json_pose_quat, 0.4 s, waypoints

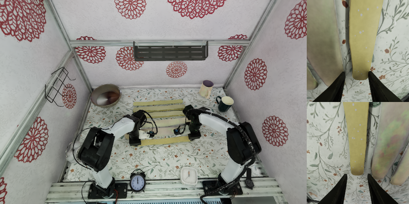R 284 -179 49, -1 -1 -100, 100 8 -1, 47. L 263 169 30, 0 0 -100, -99 -10 0, 48. Camera -119 70 892, 63 -2 -77, -3 -100 0
{"right": {"position": [0.284, -0.179, 0.049], "rotation": [0.000, -0.677, -0.736, 0.009], "gripper": 0.047}, "left": {"position": [0.263, 0.169, 0.030], "rotation": [0.002, -0.742, 0.671, -0.001], "gripper": 0.048}}

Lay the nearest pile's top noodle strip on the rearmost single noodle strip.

{"right": {"rotation": [0.000, -0.677, -0.736, 0.008], "gripper": 0.048}, "left": {"position": [0.257, 0.171, 0.022], "rotation": [-0.001, -0.741, 0.671, 0.013], "gripper": 0.049}}
